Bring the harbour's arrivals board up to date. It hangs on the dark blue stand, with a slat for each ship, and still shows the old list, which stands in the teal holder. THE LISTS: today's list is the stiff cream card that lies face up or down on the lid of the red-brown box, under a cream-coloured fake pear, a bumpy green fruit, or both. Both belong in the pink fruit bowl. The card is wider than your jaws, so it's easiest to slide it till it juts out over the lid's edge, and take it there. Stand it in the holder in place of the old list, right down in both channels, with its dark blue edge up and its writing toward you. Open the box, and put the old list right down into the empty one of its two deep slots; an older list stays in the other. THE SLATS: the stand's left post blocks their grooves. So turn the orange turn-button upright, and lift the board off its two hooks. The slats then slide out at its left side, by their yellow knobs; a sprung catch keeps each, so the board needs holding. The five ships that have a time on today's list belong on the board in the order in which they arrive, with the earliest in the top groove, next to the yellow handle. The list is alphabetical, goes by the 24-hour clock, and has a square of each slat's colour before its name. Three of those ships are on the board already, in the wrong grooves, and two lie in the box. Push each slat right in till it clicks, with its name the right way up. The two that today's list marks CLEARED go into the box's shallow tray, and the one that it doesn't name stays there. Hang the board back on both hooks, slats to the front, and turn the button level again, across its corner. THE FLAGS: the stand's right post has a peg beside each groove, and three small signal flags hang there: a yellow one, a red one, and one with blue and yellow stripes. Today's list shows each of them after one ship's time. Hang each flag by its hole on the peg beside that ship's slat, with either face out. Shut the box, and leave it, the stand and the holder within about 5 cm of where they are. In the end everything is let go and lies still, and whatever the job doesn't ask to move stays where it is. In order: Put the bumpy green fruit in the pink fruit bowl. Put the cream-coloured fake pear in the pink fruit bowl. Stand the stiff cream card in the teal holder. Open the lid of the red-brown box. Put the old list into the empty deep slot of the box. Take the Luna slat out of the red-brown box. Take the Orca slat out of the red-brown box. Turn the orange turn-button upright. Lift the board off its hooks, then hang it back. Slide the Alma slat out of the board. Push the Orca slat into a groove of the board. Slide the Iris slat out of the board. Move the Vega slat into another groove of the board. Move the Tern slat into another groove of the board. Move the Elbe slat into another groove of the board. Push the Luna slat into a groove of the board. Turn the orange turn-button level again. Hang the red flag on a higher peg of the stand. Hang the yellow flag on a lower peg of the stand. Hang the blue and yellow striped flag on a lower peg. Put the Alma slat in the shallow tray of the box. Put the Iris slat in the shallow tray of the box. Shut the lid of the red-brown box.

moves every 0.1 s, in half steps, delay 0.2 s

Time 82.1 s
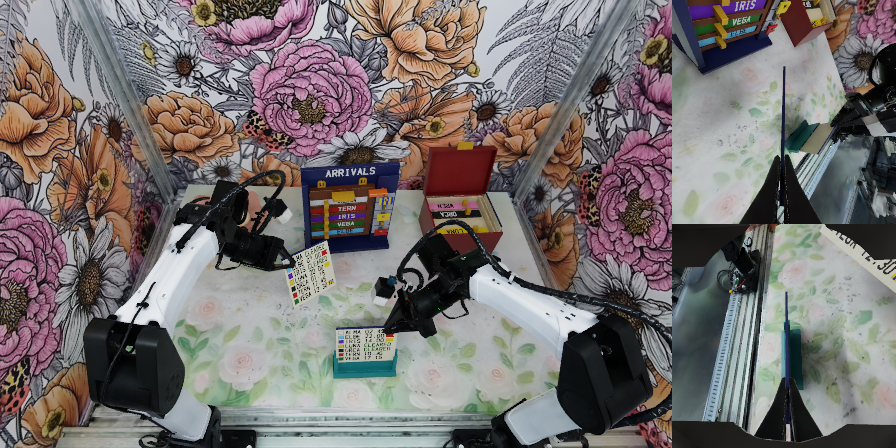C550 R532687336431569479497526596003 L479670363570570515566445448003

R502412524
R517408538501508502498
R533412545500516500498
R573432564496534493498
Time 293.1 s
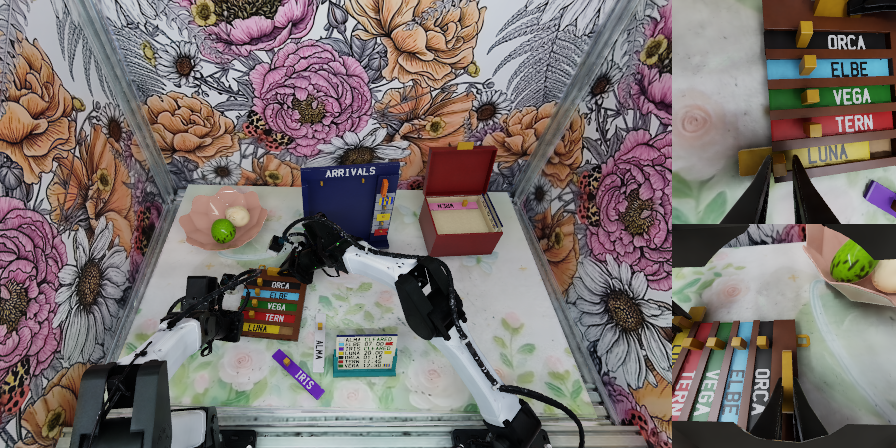C550 R468717391422562508510501599010 L442720352518588545597490480019

R504502505 L508502506506476510500
R505502506 L506502508508480509500
R505502506 L501500510508480509500
R505502506 L503500510508484506500
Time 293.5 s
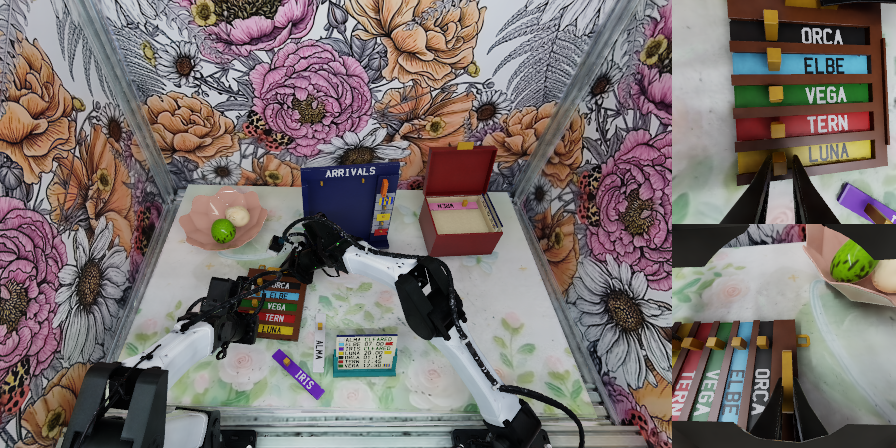C550 R468717391422562508510501599010 L451721350517589543598489482019

R504502505 L511500509508488504500
R504502505 L518498509508492501500
R504502505 L516498510508494501500
R504502505 L515498508509496498500
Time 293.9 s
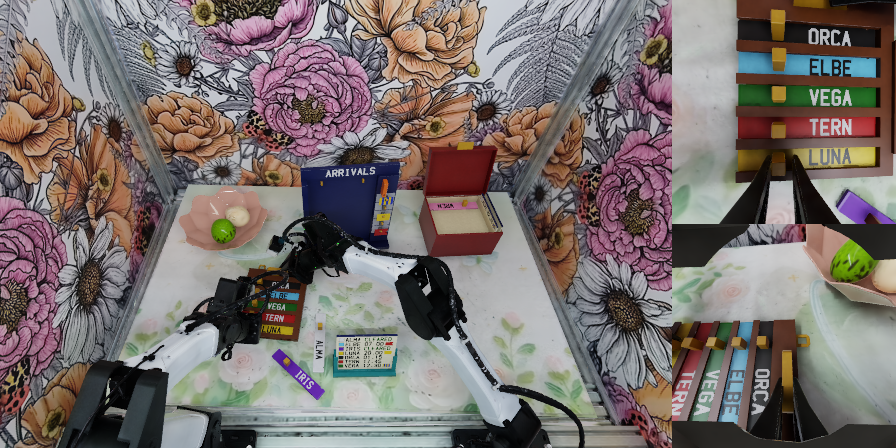C550 R468717391422562508510501599010 L451721350511589544599494488019

R504502505 L515498508507496496500
R502502506 L515498508508498494500
R502502506 L515498508508498494500
R502502506 L515498508508498494500
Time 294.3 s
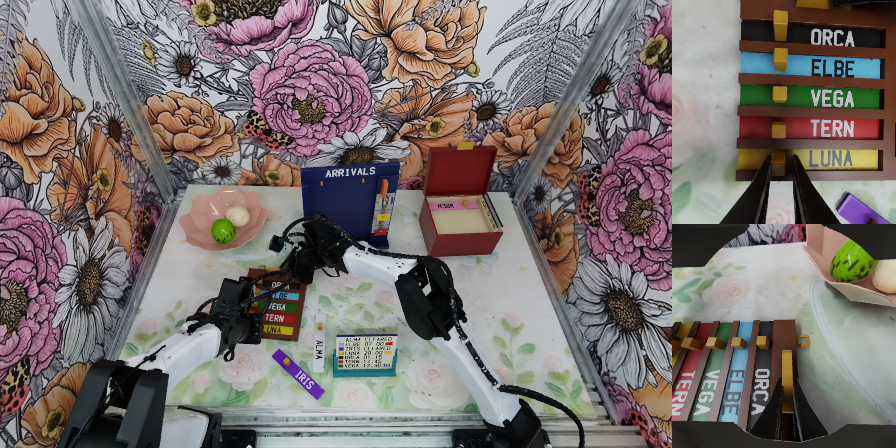C550 R468717391422562508510501599010 L451721350508589545599496489019

R502502506 L515498508506500495500
R502502506 L515498508506500495500
R502502506 L515498508506502495500
R504502505 L515498508506502495500
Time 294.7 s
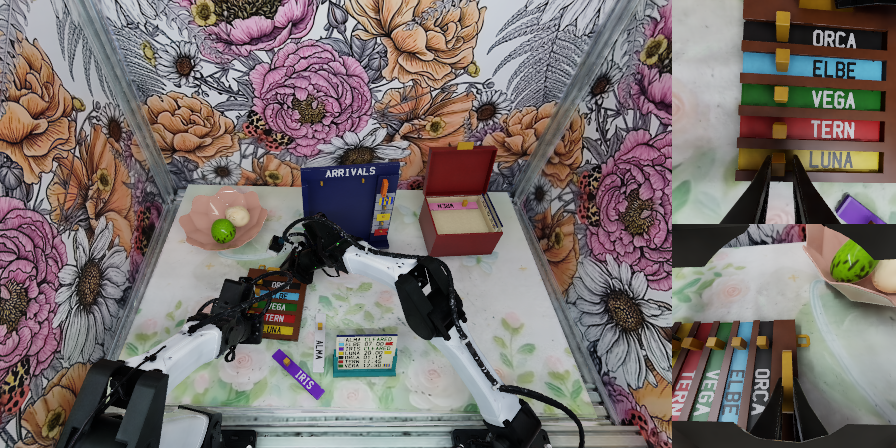C550 R468717391422562508510501599010 L451721350508589545600496491019

R505502506 L515498508505502493500
R504502507 L515498508505502493500
R502502506 L515498508505504493500
R502502506 L508492506505502493507
R504502505 L500488506505502493507
R504502505 L494474502506502495500
